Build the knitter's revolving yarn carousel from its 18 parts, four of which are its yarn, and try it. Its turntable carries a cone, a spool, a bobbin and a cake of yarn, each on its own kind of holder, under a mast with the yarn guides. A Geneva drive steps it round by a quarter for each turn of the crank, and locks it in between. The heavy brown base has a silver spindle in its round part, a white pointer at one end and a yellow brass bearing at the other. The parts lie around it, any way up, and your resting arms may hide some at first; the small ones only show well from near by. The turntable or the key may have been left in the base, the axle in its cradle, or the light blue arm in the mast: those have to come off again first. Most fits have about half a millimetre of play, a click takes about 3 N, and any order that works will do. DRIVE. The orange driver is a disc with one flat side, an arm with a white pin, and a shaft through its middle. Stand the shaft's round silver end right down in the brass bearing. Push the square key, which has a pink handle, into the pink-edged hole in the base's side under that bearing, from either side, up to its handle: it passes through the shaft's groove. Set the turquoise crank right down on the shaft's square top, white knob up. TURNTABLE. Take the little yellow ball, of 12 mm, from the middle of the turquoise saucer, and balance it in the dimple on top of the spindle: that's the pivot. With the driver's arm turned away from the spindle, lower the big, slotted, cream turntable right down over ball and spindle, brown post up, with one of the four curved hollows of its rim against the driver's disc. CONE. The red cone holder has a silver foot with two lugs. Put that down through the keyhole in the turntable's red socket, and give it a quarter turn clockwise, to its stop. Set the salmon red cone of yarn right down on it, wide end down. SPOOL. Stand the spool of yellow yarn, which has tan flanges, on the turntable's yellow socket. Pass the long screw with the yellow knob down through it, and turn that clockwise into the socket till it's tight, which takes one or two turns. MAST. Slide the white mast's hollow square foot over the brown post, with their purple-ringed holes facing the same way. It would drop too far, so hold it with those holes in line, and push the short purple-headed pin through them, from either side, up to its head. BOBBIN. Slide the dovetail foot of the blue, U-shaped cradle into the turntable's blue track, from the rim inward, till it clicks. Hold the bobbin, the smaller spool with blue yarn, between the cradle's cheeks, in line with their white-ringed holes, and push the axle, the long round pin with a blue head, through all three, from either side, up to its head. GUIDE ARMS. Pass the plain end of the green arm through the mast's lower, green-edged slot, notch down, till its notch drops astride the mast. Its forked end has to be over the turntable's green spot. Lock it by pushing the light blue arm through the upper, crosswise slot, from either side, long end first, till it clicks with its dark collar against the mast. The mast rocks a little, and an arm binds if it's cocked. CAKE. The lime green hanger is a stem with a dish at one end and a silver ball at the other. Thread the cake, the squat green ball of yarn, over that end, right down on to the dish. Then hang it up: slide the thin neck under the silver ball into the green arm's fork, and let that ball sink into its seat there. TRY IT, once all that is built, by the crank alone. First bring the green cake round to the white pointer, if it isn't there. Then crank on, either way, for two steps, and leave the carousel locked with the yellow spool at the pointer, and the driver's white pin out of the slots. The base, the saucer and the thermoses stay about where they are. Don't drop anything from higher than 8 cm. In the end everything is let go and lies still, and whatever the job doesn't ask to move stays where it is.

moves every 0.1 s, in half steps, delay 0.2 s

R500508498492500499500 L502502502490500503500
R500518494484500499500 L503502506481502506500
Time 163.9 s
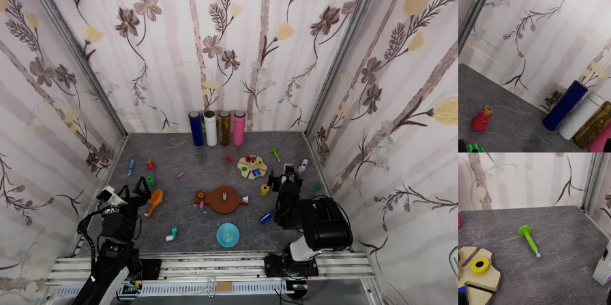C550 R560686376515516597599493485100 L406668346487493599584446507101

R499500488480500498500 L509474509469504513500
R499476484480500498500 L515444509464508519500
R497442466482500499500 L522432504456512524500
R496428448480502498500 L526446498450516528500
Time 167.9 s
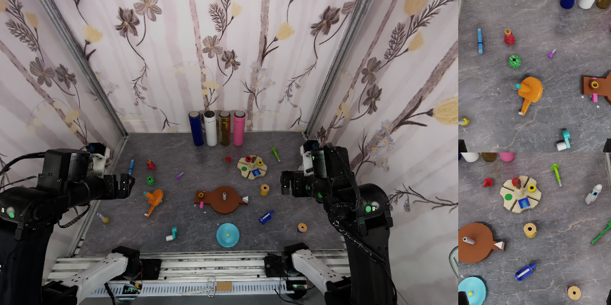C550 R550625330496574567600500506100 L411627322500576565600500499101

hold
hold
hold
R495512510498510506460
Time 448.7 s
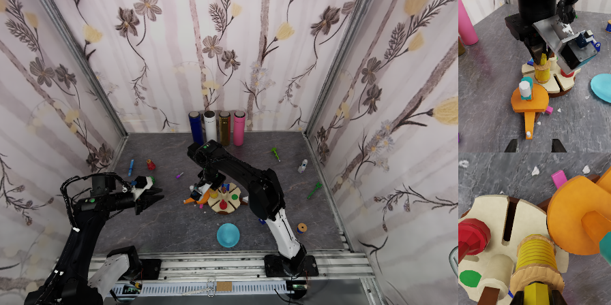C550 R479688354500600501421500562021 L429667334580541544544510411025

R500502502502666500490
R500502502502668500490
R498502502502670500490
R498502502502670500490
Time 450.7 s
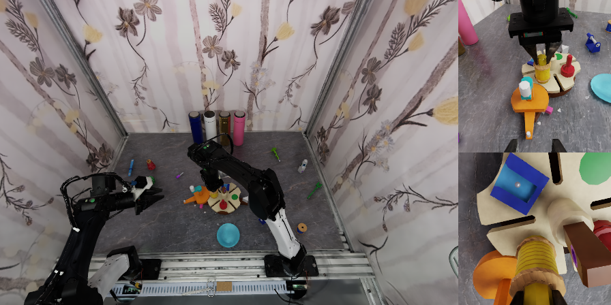C550 R480688355502600496549496413021 L429667334580541544544510411025

hold
hold
hold
hold
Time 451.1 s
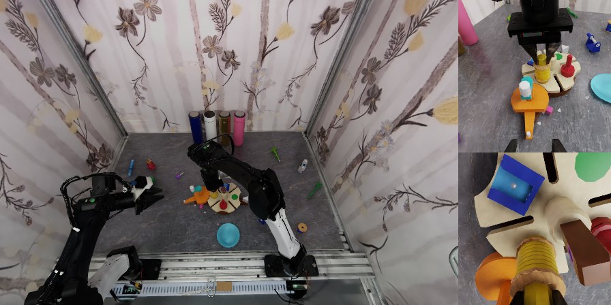C550 R480688355502600496545496411021 L429667334580541544544510411025

R502500502502500500514
R502500502502500500514
R502500502502500500513
R498494506
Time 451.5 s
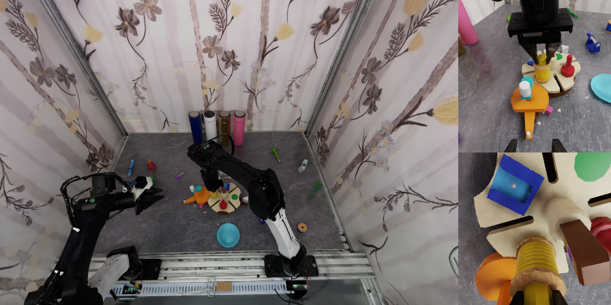C550 R481689355502600496545495411027 L429667334580541544544510411025

R498492506
R498494504
R498494504504454502500
R498494504502408502500
R500494502502372500500
R500492502502352502500
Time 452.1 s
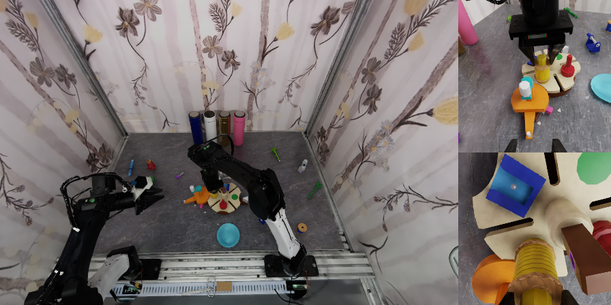C550 R481689355502600496552496415034 L429667334580541544544510411025

R500492502502342502500
R502492502500336502500
R500492502500334502500
R500492502500332502500
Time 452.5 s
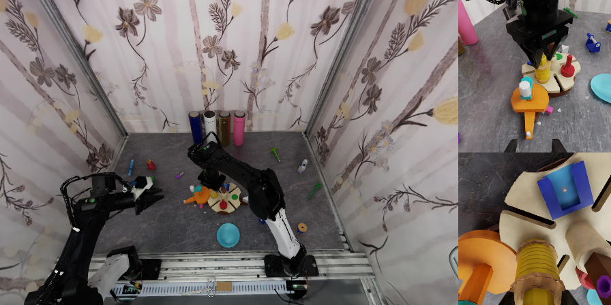C550 R480689356503600497593496465034 L429667334580541544544510411025

R500492500500332502500
R500492500500332502500
R498492500500332502500
R498492500500332502500
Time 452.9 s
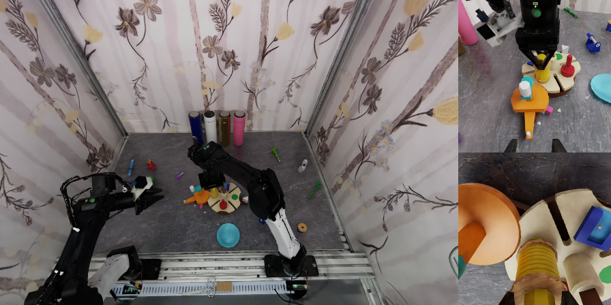C550 R479689356504600499591497541034 L429667334580541544544510411025

R498492500500332502500
R498492500498332502500
R498492500498332502500
R496492498498332504500
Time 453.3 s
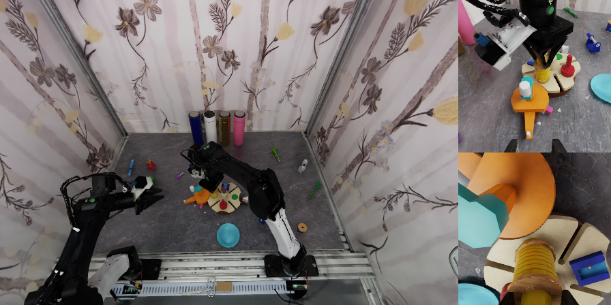C550 R479689355504600501536498593034 L429667334580541544544510411025

R496492498498332504500
R494492498496332504500
R494492498496330504500
R494492496496330504500
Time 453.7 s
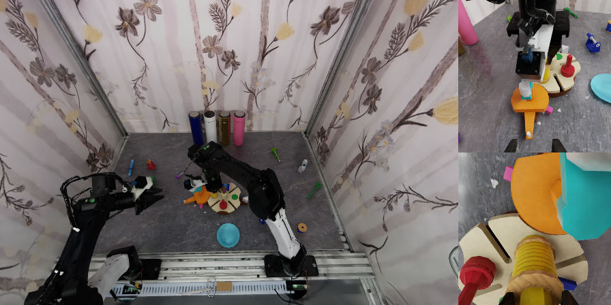C550 R480689355503600502460499592034 L429667334580541544544510411025

R494492496498376504500
R494492496498422504500
R494492496498458504500
R496492496498478504500
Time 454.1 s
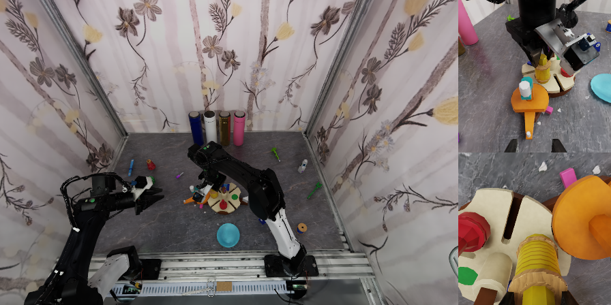C550 R480689355502600502411501545034 L429667334580541544544510411025

R496492496498486504500
R496492496498492504500
R496492496498496504500
R494492496
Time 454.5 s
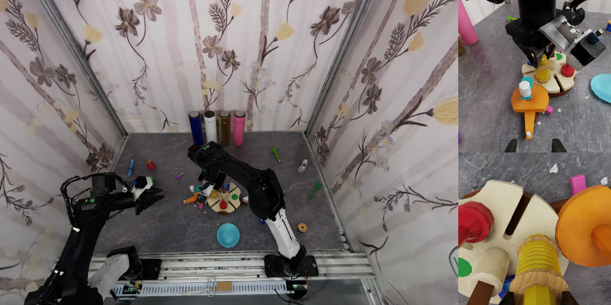C550 R480689355502600502406501533034 L429667334580541544544510411025

R496494496
R496494496
R498494498
R498496498
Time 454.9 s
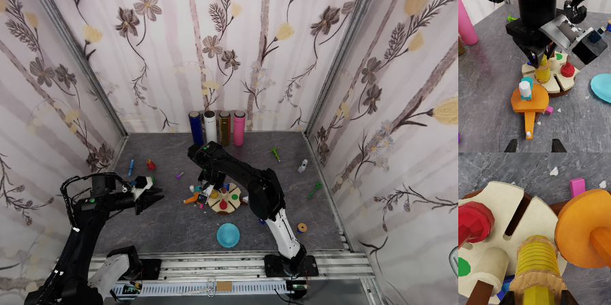C550 R480689354501600501405500531034 L429667334580541544544510411025

hold
hold
hold
R502500500500502500466
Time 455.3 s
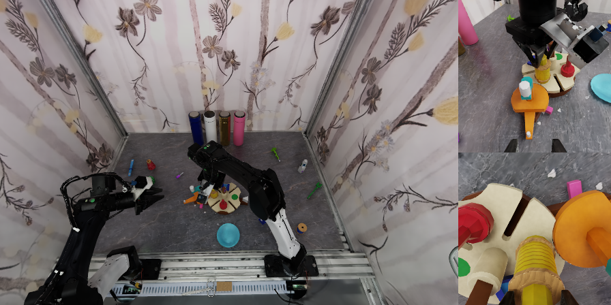C550 R480688354500600501405499531034 L429667334580541544544510411025

R500502502500500500466
R500502502500516500480
R500502500500532500480
R500502500500542500480
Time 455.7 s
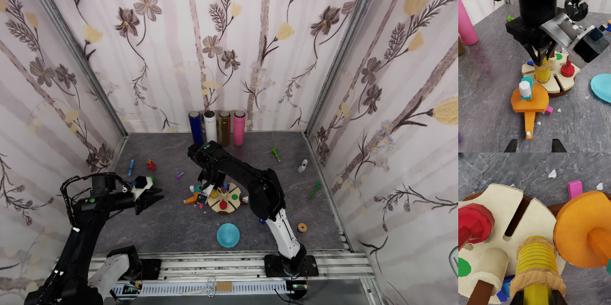C550 R480688354500600500405500532021 L429667334580541544544510411025

R500502500500546500490
R500502500500548500490
R500502500500548500490
R500502500500548500490
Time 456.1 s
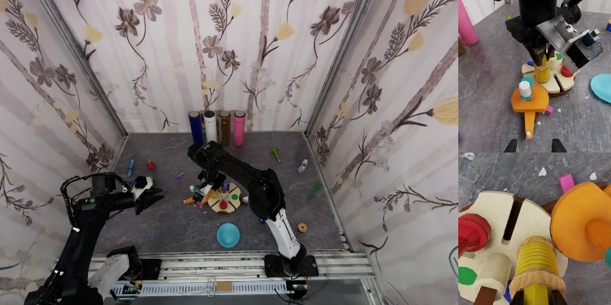C550 R480688354500600501412500548021 L429667334580541544544510411025

R500502500500548500490
R500502500500548500490
R500502500500548500490
R500502500500548500490
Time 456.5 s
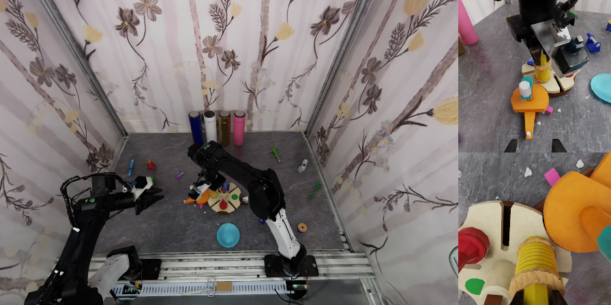C550 R479688354500600501426499567021 L429667334580541544544510411025

R500502500500548500490
R500504500500548500490
R498502500502548500490
R498504500502548500490
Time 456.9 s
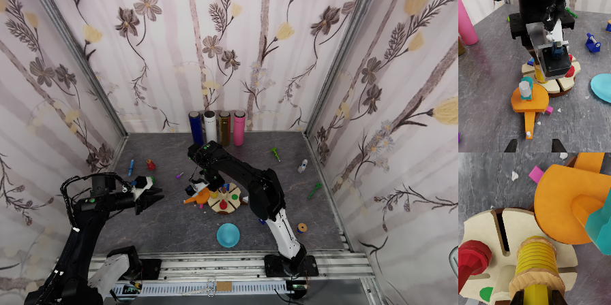C550 R479688354501600501442500582021 L429667334580541544544510411025

R500504502502548500490
R500504502502548500490
R500504502502548500490
R500504502502548500490
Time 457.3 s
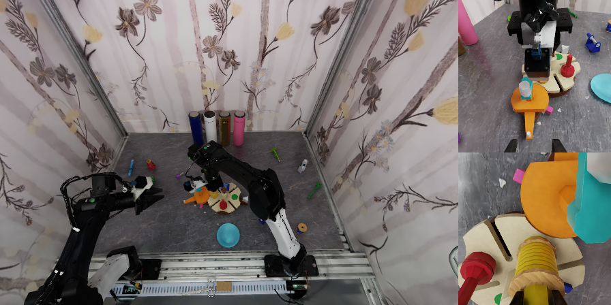C550 R479688354501600501462499593021 L429667334580541544544510411025

R502504502500548500490
R502504504500548500490
R500504502502548500490
R498504502502548500490
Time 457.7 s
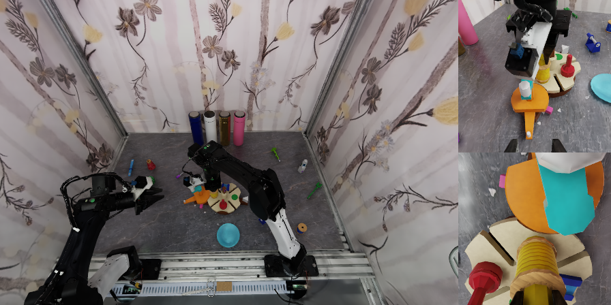C550 R479688355502600501484499599021 L429667334580541544544510411025

R498504500500550500490
R500504502500550500490
R500500500500500500490
R500500500500500500490
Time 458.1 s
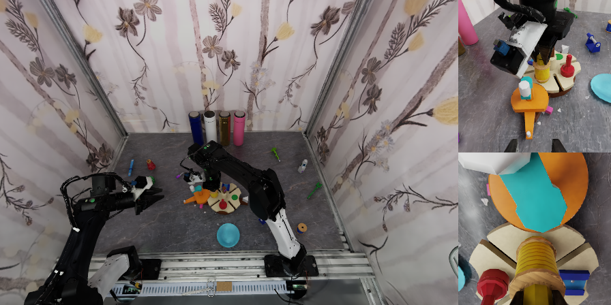C550 R479688355502600502504498600021 L429667334580541544544510411025

hold
hold
hold
R500500500500500500534
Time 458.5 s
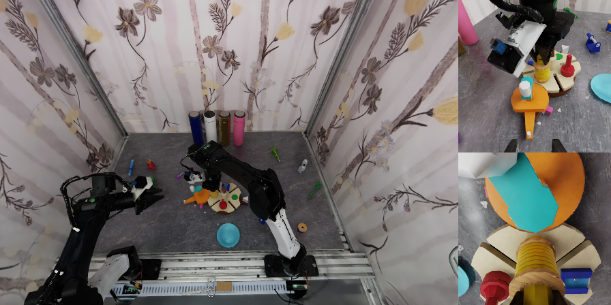C550 R479688355502600501507498600021 L429667334580541544544510411025

R500500500500500500534
R500500502500500500528
R498500504
R498500504
R496502502
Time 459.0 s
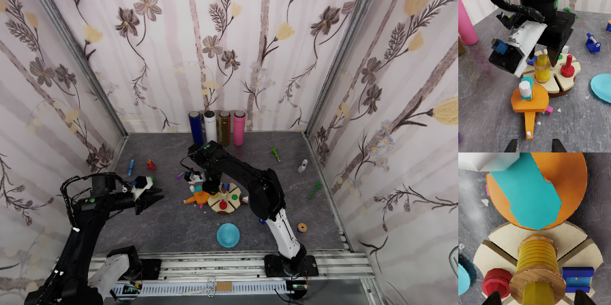C550 R479688355503600501507499600054 L429667334580541544544510411025

R498502502
R504490496500502498500
R511478493496504496500
R511456491500516494500
R511440489502528494500
R519450484505540492500
